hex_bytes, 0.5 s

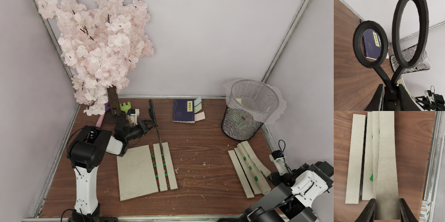R 476 787 322, -7 87 48, 97 -5 22, 32. L -50 776 600, 80 11 59, 31 -92 -25, 22. Camera 888, 2 75 66, 100 -2 0

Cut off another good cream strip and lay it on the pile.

7568008AE7FB80B807FFF7EC8058097FA7FC826FFF
